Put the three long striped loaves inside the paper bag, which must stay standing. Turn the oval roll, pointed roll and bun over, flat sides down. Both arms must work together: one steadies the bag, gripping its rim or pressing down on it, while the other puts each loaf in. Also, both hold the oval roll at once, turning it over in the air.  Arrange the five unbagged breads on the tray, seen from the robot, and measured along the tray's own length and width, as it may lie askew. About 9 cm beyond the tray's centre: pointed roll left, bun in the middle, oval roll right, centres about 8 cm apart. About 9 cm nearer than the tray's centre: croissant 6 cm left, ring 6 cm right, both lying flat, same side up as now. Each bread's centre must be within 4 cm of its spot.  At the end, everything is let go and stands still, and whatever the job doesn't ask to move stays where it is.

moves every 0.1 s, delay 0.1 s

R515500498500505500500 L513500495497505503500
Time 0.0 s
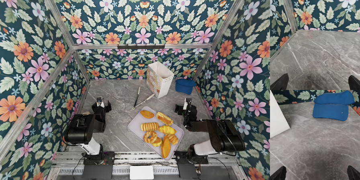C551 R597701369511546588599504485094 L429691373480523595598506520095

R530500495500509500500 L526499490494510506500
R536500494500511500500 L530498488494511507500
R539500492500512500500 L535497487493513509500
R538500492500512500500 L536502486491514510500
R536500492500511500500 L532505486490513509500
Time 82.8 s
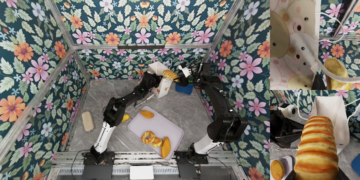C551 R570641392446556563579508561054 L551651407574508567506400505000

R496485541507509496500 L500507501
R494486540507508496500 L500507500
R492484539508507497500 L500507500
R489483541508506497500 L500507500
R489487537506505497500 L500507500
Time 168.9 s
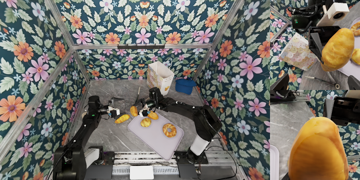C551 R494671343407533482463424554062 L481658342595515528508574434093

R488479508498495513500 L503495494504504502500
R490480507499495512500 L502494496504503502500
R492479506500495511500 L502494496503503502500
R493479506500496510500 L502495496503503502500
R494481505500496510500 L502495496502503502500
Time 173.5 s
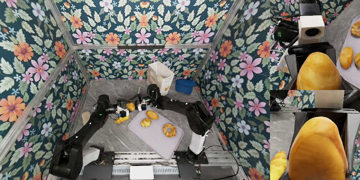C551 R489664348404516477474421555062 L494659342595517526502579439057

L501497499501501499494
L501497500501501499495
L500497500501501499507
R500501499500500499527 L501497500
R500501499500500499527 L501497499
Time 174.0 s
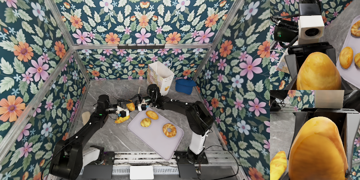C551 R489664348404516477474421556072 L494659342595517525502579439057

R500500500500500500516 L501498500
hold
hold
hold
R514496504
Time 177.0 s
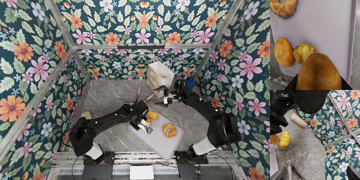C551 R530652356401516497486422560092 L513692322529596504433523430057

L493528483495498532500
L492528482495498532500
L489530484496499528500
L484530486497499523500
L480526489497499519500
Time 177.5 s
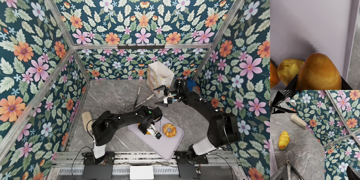C551 R530651356401516497486421560092 L518704317502600499430501429057

L482521492498499515500
L485516493498500513500
L486510493499500511500
L487509494499501509500
L486508494500501508500
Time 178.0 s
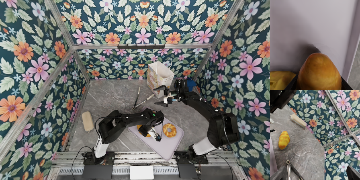C551 R530651356401516497486421560092 L517710317494600497431494428057

L486510495499501508500
L485513494499501508500
L484515493499501508500
L483514493499501508500
L483512493499502509500
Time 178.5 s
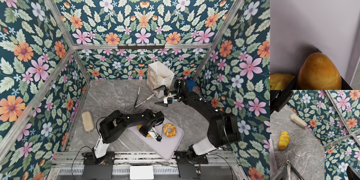C551 R530651356401516497486421560092 L518712317495600498432495427057

L483510493499502509500
L482508492498502509500
L482507492498502509500
L482506492498502509500
L482506492498502509500
L482506493498501508500
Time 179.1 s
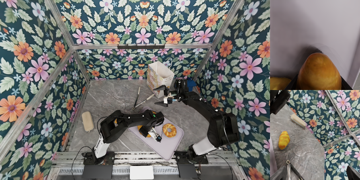C551 R530651356401516497486421560092 L518714317493600498431494427057

L485504494499501507500
L490502496499501505500
L495500498
L498500499
hold
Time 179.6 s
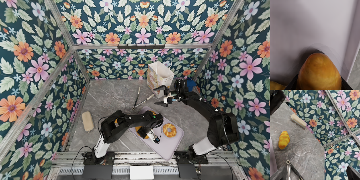C551 R530652356401516497486421560092 L514715315487599497431489428057

hold
hold
hold
L501500500500500499517
L501500500500500499517
L501500500500500499511
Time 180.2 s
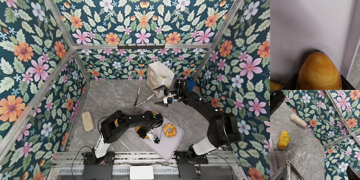C551 R530652356401516497486421560092 L514715315487599497431489428073

hold
hold
hold
L500476502500498499500
L500452504500497499500
L490450512501489498500
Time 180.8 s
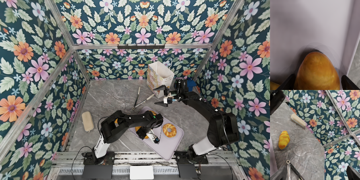C551 R530652356401516498486421560092 L513713315485599496432487428073

L481455520503481496500
L467471523503474497500
L462485524502471498500
L463493522501471498506
L467494523502471497506
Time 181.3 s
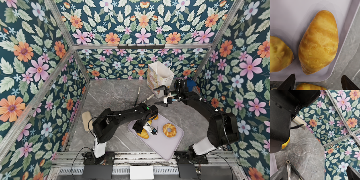C551 R530652356401516498486421560092 L503704323488599496453490413076

L472492525504471495505
L474492526505471494500
L474492526505471493500
L474493527506471493500
L474493527506471494500
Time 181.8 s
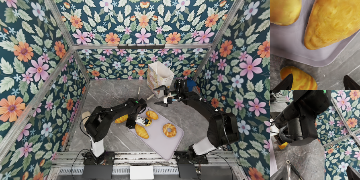C551 R530652356401516498486421560092 L489704333491599495486493401080

L475493528506471494500
L477493527506472494506
L479493524505475494506
L484492520505479495500
L492492514505486495500
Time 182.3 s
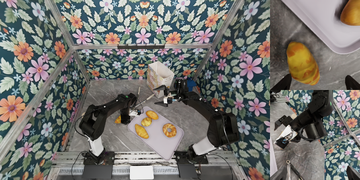C551 R530652356401516498486421560092 L477704342494600496518497402085

L494492512505488495500
L494492511504489495500
L493491512504488496500
L494491512504489496500
L495491511504490496500
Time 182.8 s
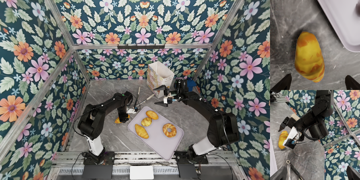C551 R530652356401516498486421560092 L474704344496600496528498404085

L496492512505490496500
L495491512505490496500
L496492511505491496500
L498492509504493496500
L500491508504495497500
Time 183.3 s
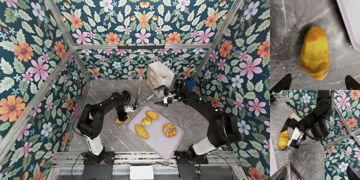C551 R530652356401516498486421560092 L471704346497600497536499407085

L502491506504496497500
L502491506504497497500
L502491506504497497500
L502491506504497497500
L502492506503497497500
L502494505503498498500
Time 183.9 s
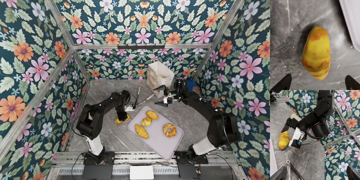C551 R530652356401516498486421560092 L471703347498600499538500407085

L501497504
L501498503
L501498502
hold
hold
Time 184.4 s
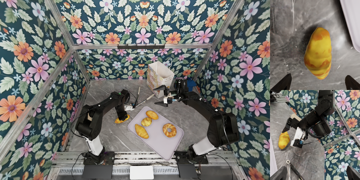C551 R530652356401516498486421560092 L472702347499600500539501408085

hold
L498514500501498499500
L496529499501496498500
L494542497501494498500
L495542497500495499500
L499538500
L501528503500499500495
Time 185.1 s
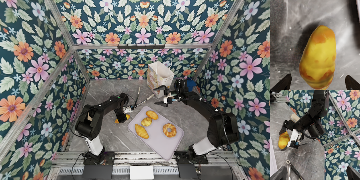C551 R530652356401516498486421560092 L470712347501600503544502410085

L500522500499499500495
L499516497498500501494
L498514494497500501494
L497514492496500502494
L496514491495500502494
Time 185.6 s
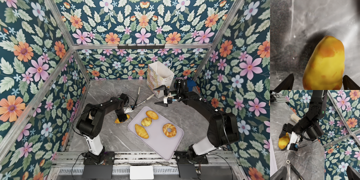C551 R530652356401516498486421560092 L471714349502600505544504410075

L497512492496500502494
L498507495497500501494
L499503498499500501494
L500501500500500500494
L500500500500500500494
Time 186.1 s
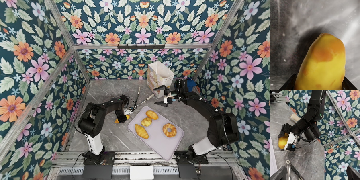C551 R530652356401516498486421560092 L470717347501600502544501410065

L500500500500500500494
L500500499500500500494
L500500499500500500494
L500500499500500500494
L500500499500500500494
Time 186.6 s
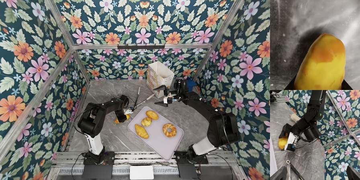C551 R530652356401516498486421560092 L470717347501600502544501410055

L500500500500500500494
L500500500500500500494
L500500500500500500494
L500499500500500500494
L500499500500500500494
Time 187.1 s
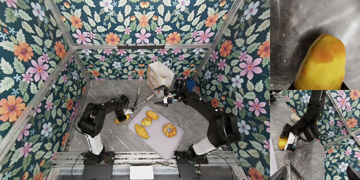C551 R530652356401516498486421560092 L470717347501600502544501410049

L500500500499500500495
L500500500500500500507
L500475500
L500451500
L500453501
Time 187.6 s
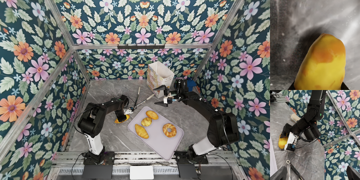C551 R530652356401516498486421560092 L470715346500600500544500410049

L501462503
L499481498
L498492496
L500492500
L501492502
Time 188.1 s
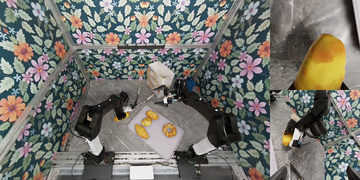C551 R530652356401516498486421560092 L470707346500600501544500410049

L501492503
L501493504
L501494504
L501495503
L501497502
